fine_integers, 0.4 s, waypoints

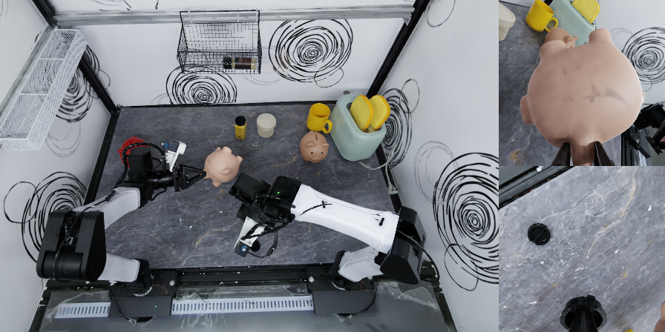R 145 -30 171, 11 27 -96, 43 86 29, 1. L 301 120 180, 23 -96 -18, -69 -29 66, 20. Camera -109 -23 915, 51 -1 -86, -3 -100 0
14506,-2999,17100,6954,29794,4478,68,30068,12021,18026,17407,-5388,7699,2038

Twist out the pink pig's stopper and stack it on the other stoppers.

12632,-4052,12723,7446,30295,2109,0,32651,12769,17251,18667,-1466,5121,0
